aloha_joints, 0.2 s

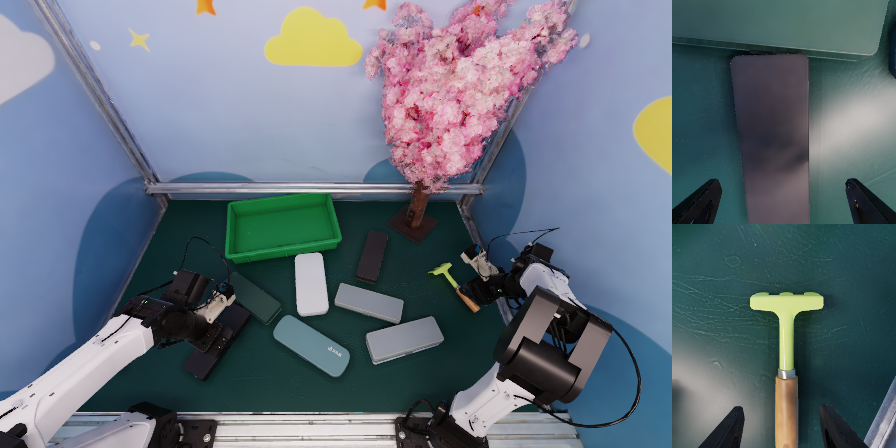R joints -34 101 69 -44 -29 -64, 340 -452 73, 44 28 -85, 50 -86 -2, 55. L joints -15 67 42 -51 3 13, 209 235 71, 22 -12 -97, -48 -88 0, 91. Camera -58 -57 808, 65 -2 -76, -1 -100 1
[-0.268, 1.171, 0.731, -0.882, 0.056, 0.218, 0.99, -0.596, 1.771, 1.208, -0.774, -0.500, -1.110, 0.60]

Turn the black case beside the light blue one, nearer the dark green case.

[-0.229, 1.243, 0.662, -0.734, 0.052, 0.219, 1.00, -0.558, 1.836, 1.178, -0.641, -0.480, -1.042, 0.56]
